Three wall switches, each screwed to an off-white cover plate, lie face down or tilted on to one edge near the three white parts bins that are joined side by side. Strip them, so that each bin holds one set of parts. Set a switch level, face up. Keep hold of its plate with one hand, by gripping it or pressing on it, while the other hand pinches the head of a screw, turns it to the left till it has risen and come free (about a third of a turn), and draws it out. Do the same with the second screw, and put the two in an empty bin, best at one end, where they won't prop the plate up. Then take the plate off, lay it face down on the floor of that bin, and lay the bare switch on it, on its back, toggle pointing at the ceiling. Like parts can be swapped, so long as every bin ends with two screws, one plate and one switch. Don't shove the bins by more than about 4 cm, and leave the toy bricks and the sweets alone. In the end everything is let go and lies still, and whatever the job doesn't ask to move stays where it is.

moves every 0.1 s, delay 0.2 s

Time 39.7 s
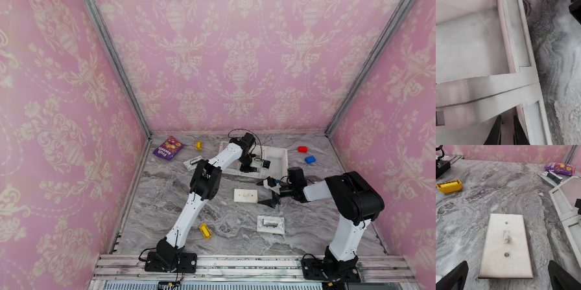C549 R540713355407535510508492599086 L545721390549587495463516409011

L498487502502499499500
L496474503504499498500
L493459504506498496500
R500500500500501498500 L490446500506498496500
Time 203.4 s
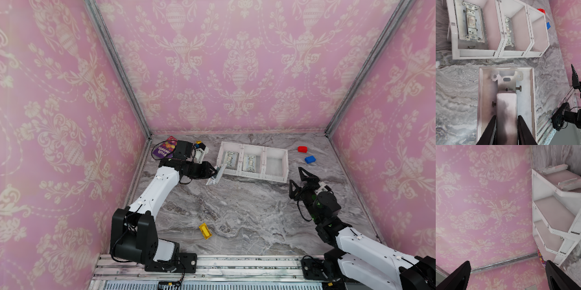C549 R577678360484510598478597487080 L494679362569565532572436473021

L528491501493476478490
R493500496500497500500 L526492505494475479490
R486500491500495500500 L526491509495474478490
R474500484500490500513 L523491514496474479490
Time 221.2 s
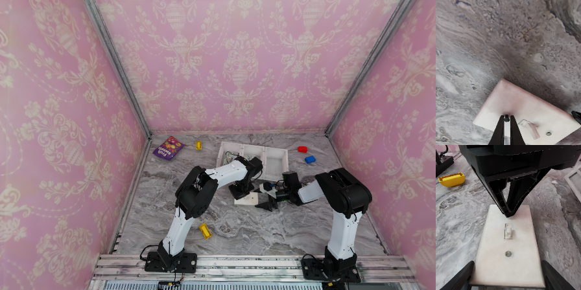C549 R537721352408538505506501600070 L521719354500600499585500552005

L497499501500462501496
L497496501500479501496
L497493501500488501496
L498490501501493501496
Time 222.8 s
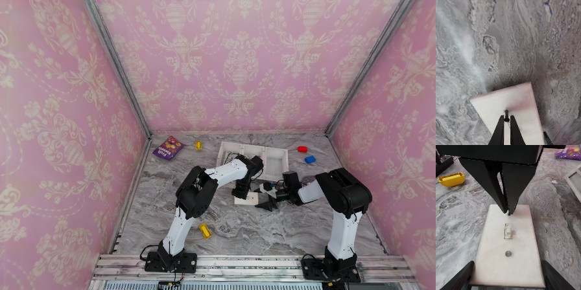C549 R537721352408538505506501600070 L521717354499600499540502592005

L498495501
L498495501
L498496500
L499497500
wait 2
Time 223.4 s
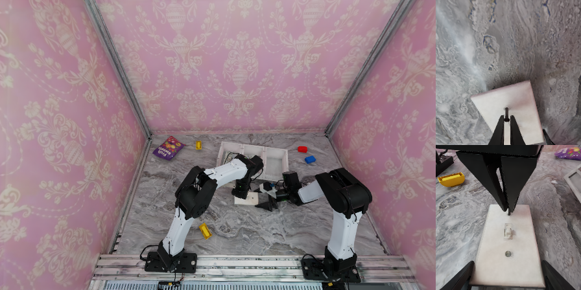C549 R537721352408538505506501600070 L520716354500600499540501592005

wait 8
L499498500
L499496500501500499496
L499490500502500498496
L499484501503500497496
L499484500503500497496
L501489498501500496496
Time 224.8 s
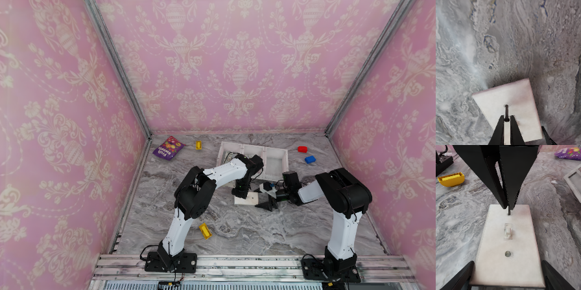C549 R537721352408538505506501600070 L520714355500600502540498592005

L502497495499524498496
L503503494498548500496
L503505494498567501496
L503504494499577502496
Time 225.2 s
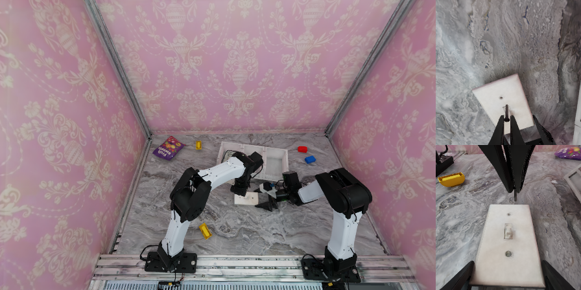C549 R537721352408538505506501600070 L520709356501600506553494585005

L503504494499582502496
L504504494499585502496
R500500500500500501517 L504504494499586502496
R500500500500500501517 L504504494499587501496
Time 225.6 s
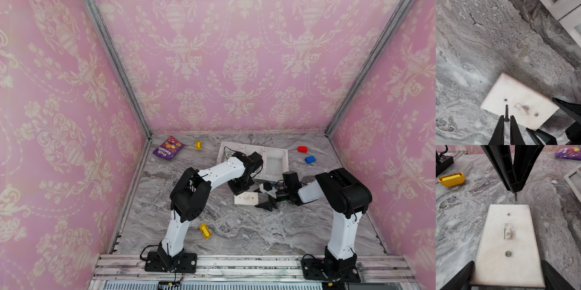C549 R537721352408538505506501600070 L520709356501600506596497527005

R499500500500500501514 L504504495499587501496
R499499502 L505505495499587501496
R500495502502500501500 L504500500500567499496
R501490502503500501500 L504496506500547496496
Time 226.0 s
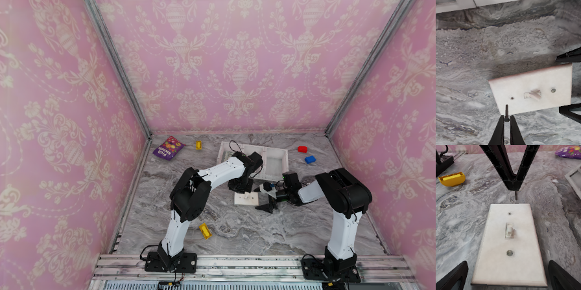C549 R537721351408538505506502600086 L520710356501600505591502458005

R503481502506501502500 L501489518502534493496
R505472502508502503500 L501481528503530490496
R505472503509502503500 L502476533505530487496
R504475504508502502500 L503475534506531486496
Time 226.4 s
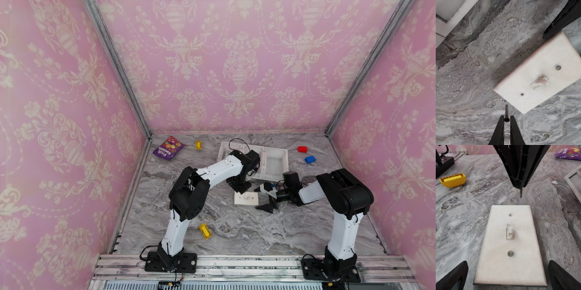C549 R538718351407537506507499600086 L516708360501600505560504420005

R503485504505501502500 L503480530505532485496
R502491503503501501500 L506482529505533484496
R502495503 L507483529506533484496
R501495502 L508482529506534483496
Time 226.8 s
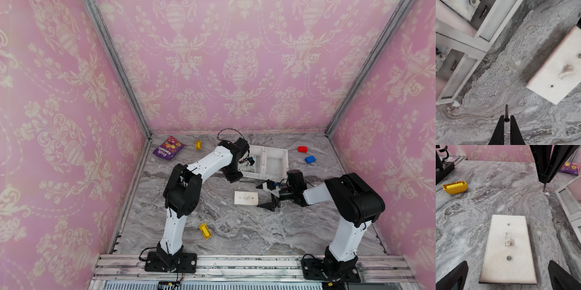C549 R539713351407535509508494600086 L510703371508599509539505408005

R501495502 L511484532507534483496
R501495503 L514488534507533482496
R501495503 L517497523504526485496
R500496502 L521509518501523488496
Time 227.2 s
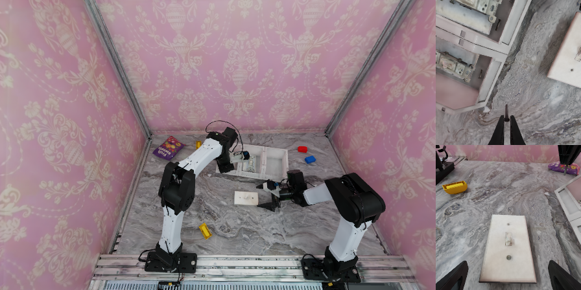C549 R539713351407535509508494600086 L506695382520597514515511402005

R500498502 L524514516499520489496
L525512519500518488496
L523511517499515488496
L519510513499513489496
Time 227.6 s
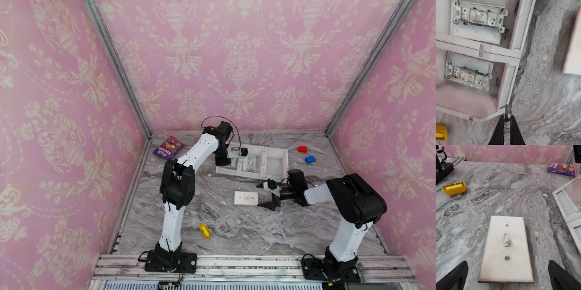C549 R539712351407535510508494599086 L507696387524596513500513401005

L519508508498511490496
L520509506498510490496
L520509506498509490496
L520510508498508490496
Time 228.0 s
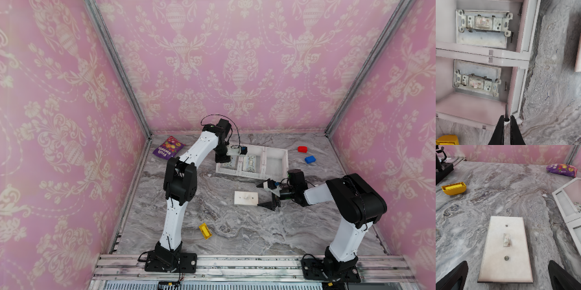C549 R539712352407535510508493599086 L507697392527595512492515401005

L519511509498508490496
L518510509498508490496
L518510505497507490496
L517508502497506490496
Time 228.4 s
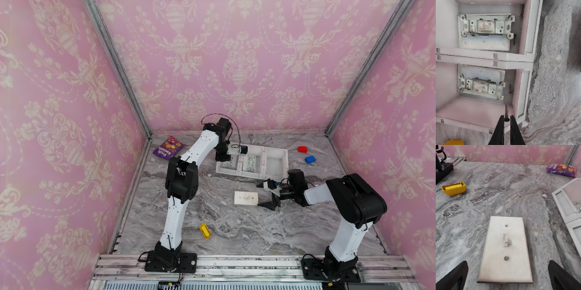C549 R539712352407535510508493599086 L508698394529595512488516402005

L517508500497505490496
L518508500497505491496
L517508501497504491496
L517508501497504491496
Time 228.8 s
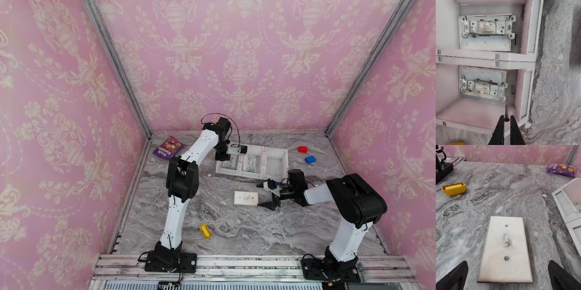C549 R539712352407535510508493599086 L508698395530595511487516402005

L516507501497504491496
L513503501499503492496
L511498501500502494496
L507496501501501496496
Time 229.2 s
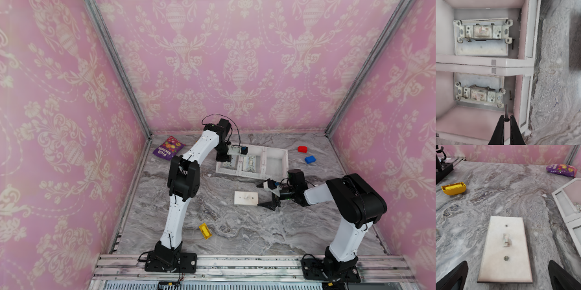C549 R539712352407535510508493599086 L510701395533594508485513402005

L504497500
L502498500
hold
hold
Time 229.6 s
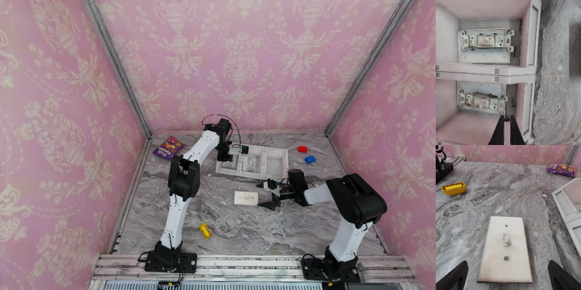C549 R539712352407535510508493599086 L513700395538592508484514402005

hold
L500504499499500501496
L500509500
R499500500499501497500 L501521500496500502496
R499500500499501494500 L502533500494500503496
R498500500497504488500 L503542499492501504496
R498499500496506482500 L504542498492501504496
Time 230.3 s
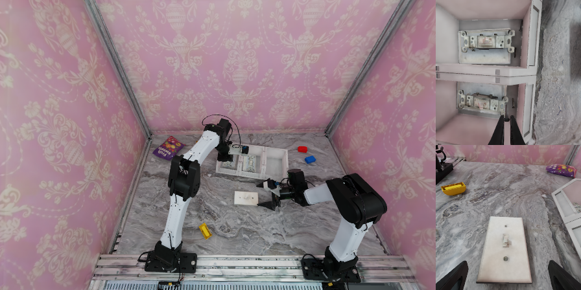C549 R539712352407535510509493599086 L513702395537592507484514402005

R497499498495507477500 L504534498493501503496
R498502498493508474500 L504526498495501503496
R501507496491510472460 L504520496496501502496
R504510495489511471460 L503517494496501502496
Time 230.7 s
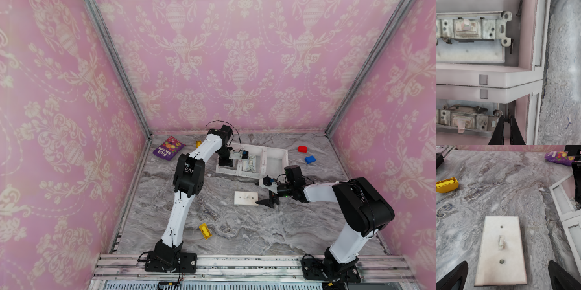C549 R537709354415550514513494599086 L513715396534594499484505401005

R506510494489511470460 L502514494496501502496
R507508495489512470469 L502513494497501502496
R508506494490512470478 L501510495497501502496
R509505493490512470493 L501508495498501502496
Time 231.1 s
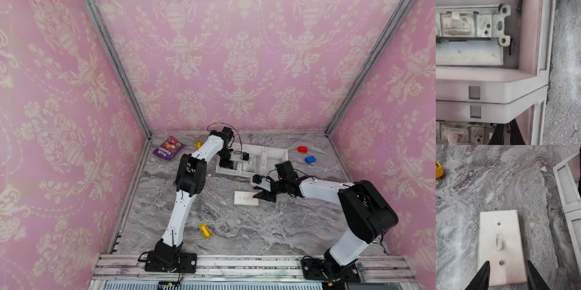C549 R535710354431571515519497598022 L514718396533594497483503401005

R510507493490512470500 L501507495
R511509492489512469500 L501507495
R513513491488512468500 L500507495498501502514
R514512490488512468500 L500507495498500502506
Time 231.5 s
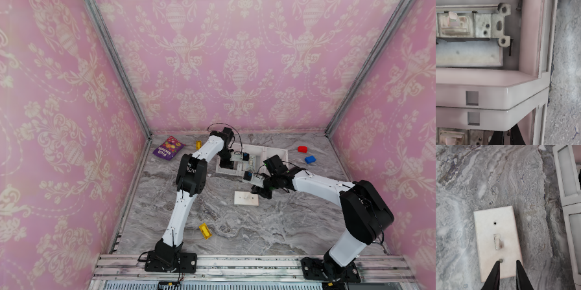C549 R533708355448584516526497597016 L514719396533594497483503401005

R515510489489512469500 L499506496
R516508489490511469500 L499505497
R517507488491509473500 L497498498500500501500
R517506488493507477500 L496492499501499500500
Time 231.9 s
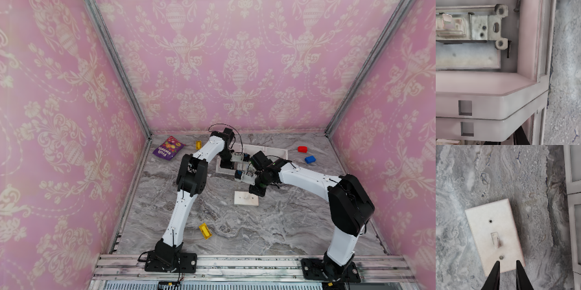C549 R531709356475596512535498594016 L515719395533594496482502402011

R518506488491529485500 L495479500503499499500
R515505490491550492500 L493465501505498498500
R512504492491565497500 L493450498506498496500
R509503494492570499500 L493437494506498495500
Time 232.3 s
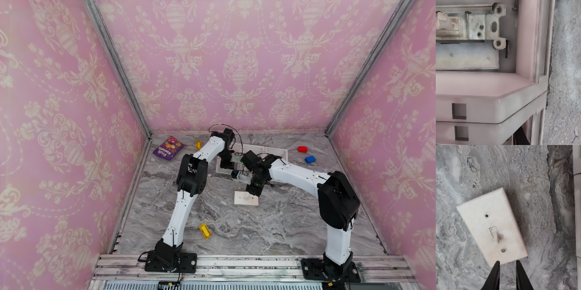C549 R533710355489599507554500584016 L515719395533594496482502402011

R507503495494557499500 L493443493505498496500
R506502495494561500500 L492453483502498491500
R506502496493568500500 L492463473498497486500
R506502495493576501500 L492472464496496479509
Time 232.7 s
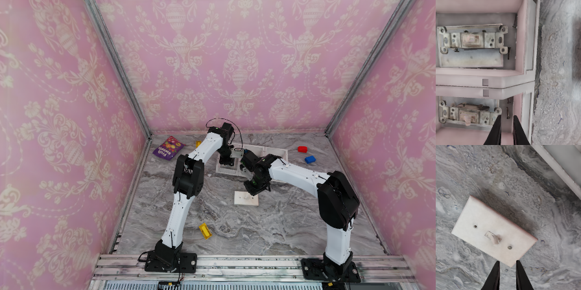C549 R534710355490599507592507538016 L514706393536593502483508402011

R506502496493581502500 L497472466498495474509
R506502496493583502500 L502477470500495470540
R506502496492584502500 L506481472502495468540
R506502495492584502500 L507490473502495467540
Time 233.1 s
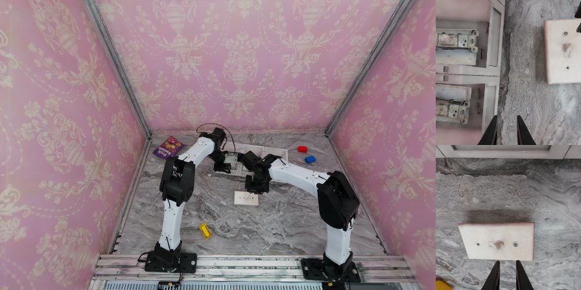C549 R534710355490599507593512465016 L509704378550586494488500401035

R506503495492584502500 L507495474502495467532
R506502496495561500500 L508489488504496474521
R506504496497538498500 L508491491505496475507
R506506496498519496500 L508494490506497474500
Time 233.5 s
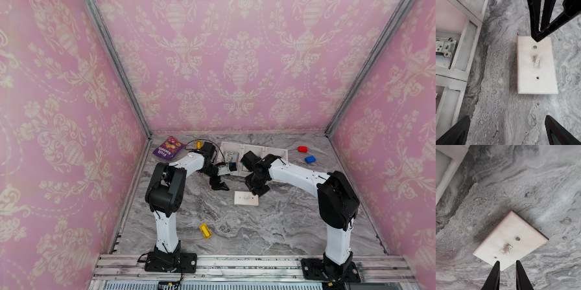C549 R535710354490599507549511413016 L508709367568573493493497400084

R506506496498510495500 L504497486504497477500
R506509495498505494500 L504499489504497479500
R506510495498502493500 L505495495506497480500
R506510495498501493500 L504495495506498481500
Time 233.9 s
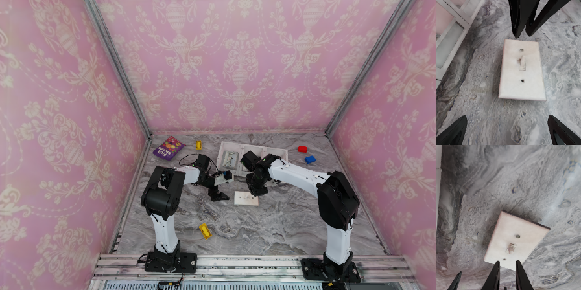C549 R535711354490599506526509404016 L508715359581558495497495400087

R506508496499500494500 L503495496505498484500
R506506496499500494500 L503494499505499486500
R506505496500499494500 L502495500503499489500
R506505496499499494500 L501496499502499490500
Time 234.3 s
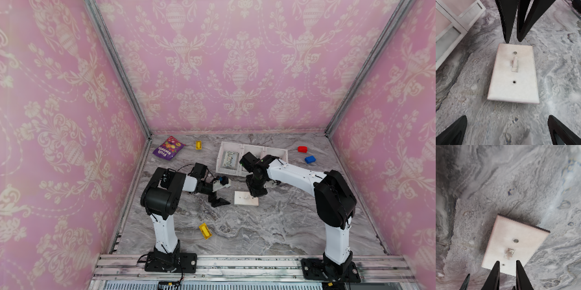C549 R535713354491599505525507404016 L509718356588548498499498400087

R506506496499499494500 L500497498502499491500
R506506496499499494500 L500498497501499492500
R506506496499499494500 L500499496501499492500
R506505496499499494500 L499498497501500493500
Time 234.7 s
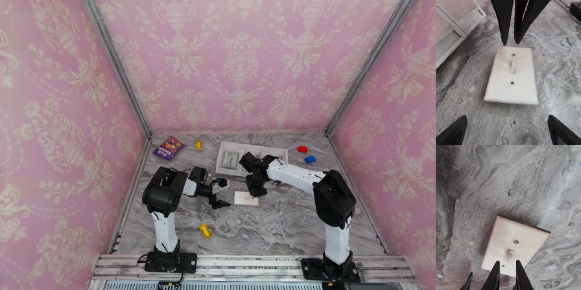C549 R535713354491600505525507403016 L509719355590543499500498400087

R506505496500499494500 L499497497501500493500
R506504496500499494500 L499495499502500494500
R506504496500499494500 L499494499501500495500
R506504496500499494500 L499493500501500496500
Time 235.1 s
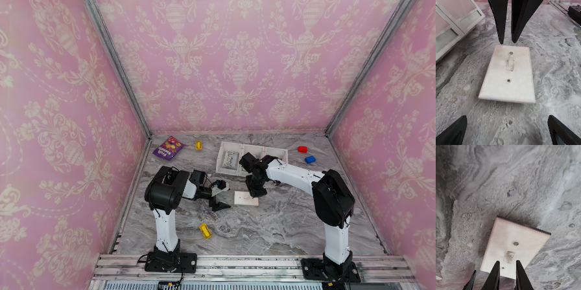C549 R535714354492600504525506403016 L509721354592540499500498400087

R506504496500499494500 L499494500501500497500
R506503496500500495500 L498494500
R506502497499500496500 L498494500
R506501498499500497500 L498495499
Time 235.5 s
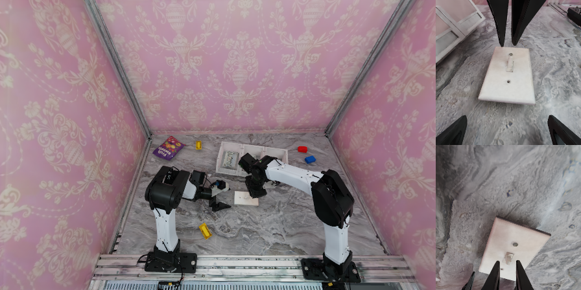C549 R535714354494600505526506404016 L509720354592538499500499400087

R504501498 L499496499
R502500499 L500496499
L500497501
L500497501
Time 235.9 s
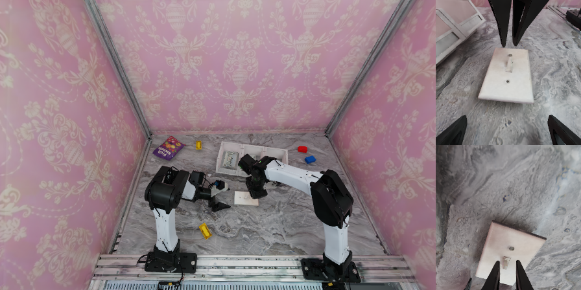C549 R536715353497600504526505404016 L509720353593537499500498400087

L500497501
L500498501
L500498501
hold
hold
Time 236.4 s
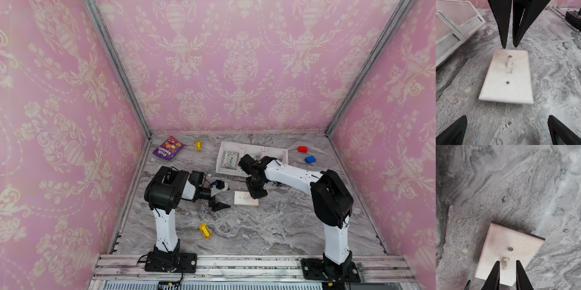C549 R536715353497600504526504404016 L509719353593536499500499400087

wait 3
R500502500 L503501500
R500505500499500500500 L506502500500501500500
R500507499498500499500 L513503500499503500500
R500509498 L519505500499505500500
R500507498 L523507501499506500500
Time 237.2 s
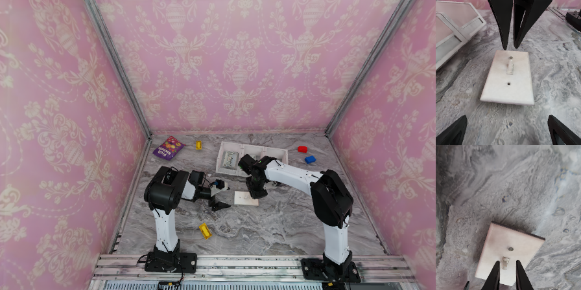C549 R536715353497600503526504404016 L509719354593536499500499400087

R500503499 L522509502499506501500
R500502499 L517510501498504501500
R500503499 L513509501498503501500
R500505499499500500500 L511510500498503501500
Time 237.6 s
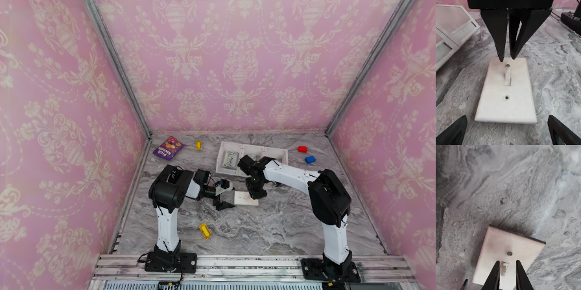C549 R536717353498600502526503404016 L515719354593535494493500400087

R500507499498500499500 L508509501498502501500
R500510499 L506508501
R500511499498500498500 L504507500
R499509500 L504507499
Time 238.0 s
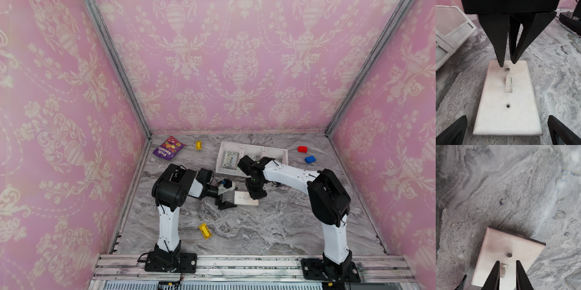C549 R536718353499600502526502404016 L517719354593535492492500400087

R499507501499500499500 L504508499
R498505501 L504508499
R498503502 L503507500498501501461
R499503501 L501503501499500501461
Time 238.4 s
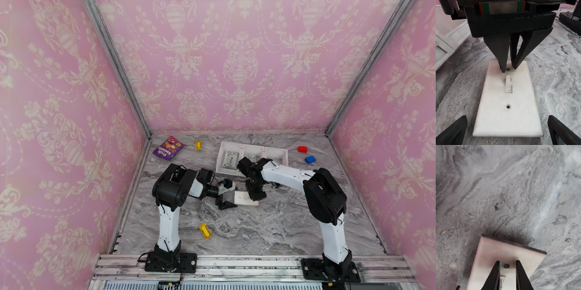C549 R537720352501600499527499404016 L518720354593535491491498400087

R499503501 L500501501500500501478
R499503500 L500501500500500501478
R499503500 L500501500500500501478
R499503500
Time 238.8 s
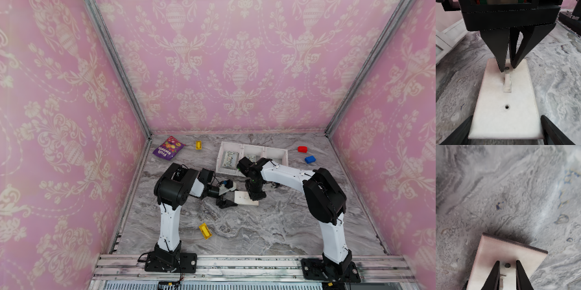C549 R537720352501600500527499404016 L518721354593535490491497400070

R499503500
R499503500
R499503500
R499502500
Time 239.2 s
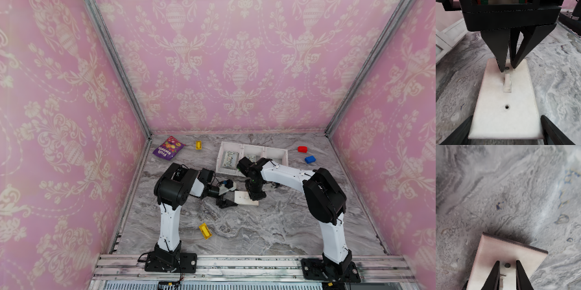C549 R537720352501600500527499404016 L518721354593536490490497401070

R499502500
R499502500
R499502500
R499502501
hold
R499502501499500500484
R500502500499500500484
R500502500500500500495
R500502500500500500495
R501502500500500500495
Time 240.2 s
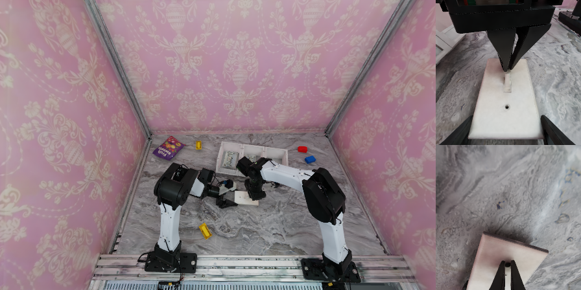C549 R536720353501600499527499404005 L518721354593536490490498400070

R501502499499479500495
R501502499499458500495
R501502499499441500495
R501502499499431500495
R501502499499427500495
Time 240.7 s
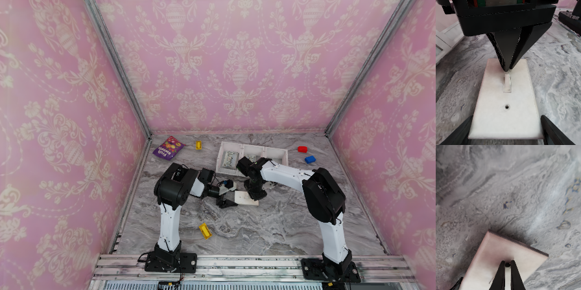C549 R536720353501600499552499414005 L518721354593536490490498401070

R501502499499424500495
R501502499499423500495
R501502499499423500495
R501502499499423500495
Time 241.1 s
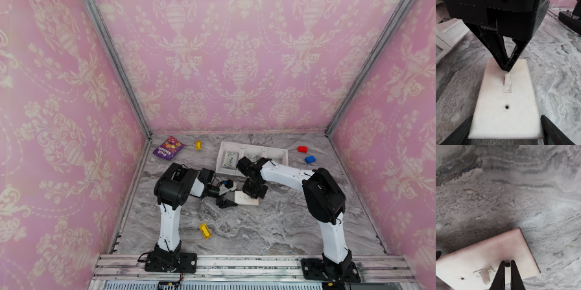C549 R536720353501600499591499459005 L518721354593536490490498401070

R501502499498422500495
R502503498498422500495
R502504498498422500495
R501497498499443500495
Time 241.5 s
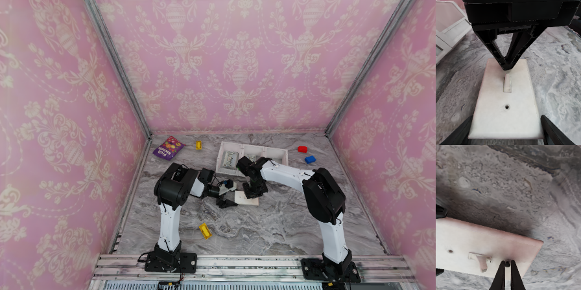C549 R536720353501600499595499530005 L518721354593536490490498400070

R501489498499464500495
R502489498499481500495
R501489500499490500495
R501490500500494500495
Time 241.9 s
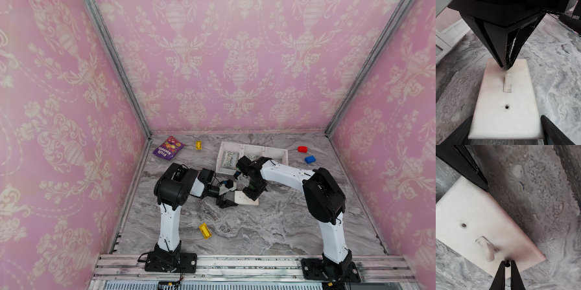C549 R535719353501600499566500575005 L518721354593536490490498400070

R501490500500497500495
R501490500
R501490500
R501490500
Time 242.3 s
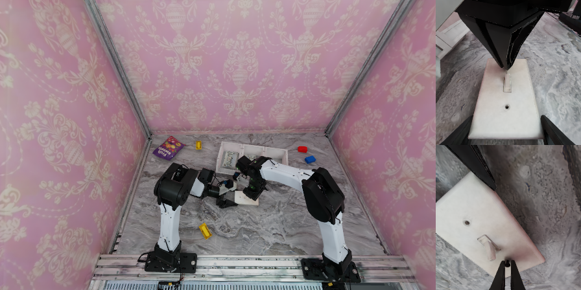C549 R535719353501600498563500577005 L518721354593536490490498400070

R501491500
R501493500
R501494500
R500494500
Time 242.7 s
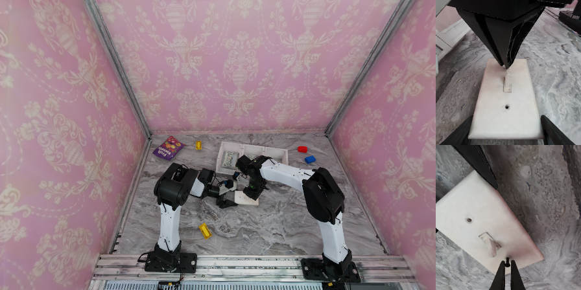C549 R535718353502600498563501578005 L518721354593536490490498400070

R500495500
R500495500
R500496500
R499497500
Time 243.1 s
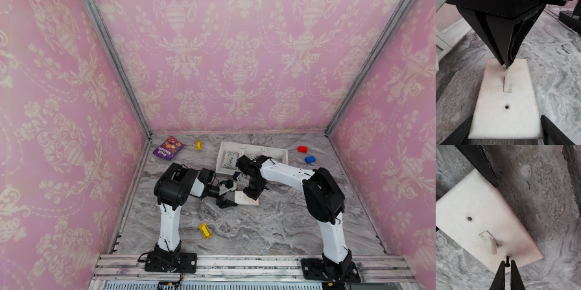C549 R536718353502600498563500578005 L518721354593536490490498400070

hold
hold
hold
hold
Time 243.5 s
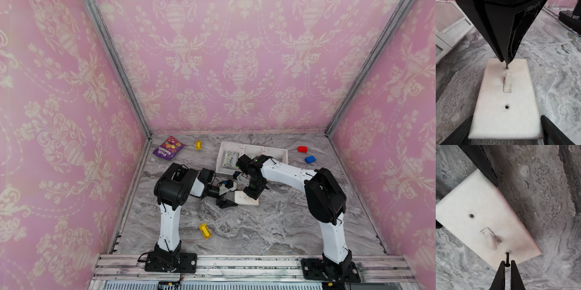C549 R536717353501600499563500578005 L518721354593536490490498400070

R500498500500500501495
R500496501501500502495
R500489501502500503495
R499484501503499504495
R503478511505496505495 L499499499
R508476520506493505495 L499498499
R518477527507489505495 L499498499
